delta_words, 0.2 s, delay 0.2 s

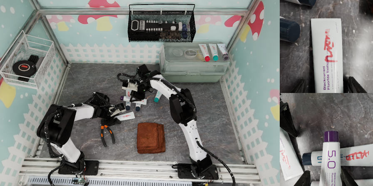R -50 896 571, -61 79 -6, 8 13 99, 45. L -136 955 458, 57 81 16, 28 -1 -96, 55. Camera 970, 0 83 56, 100 0 0

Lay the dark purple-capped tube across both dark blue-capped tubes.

R up 33 away 3 tipaway 3 tipleft 2 close 1 L open 1
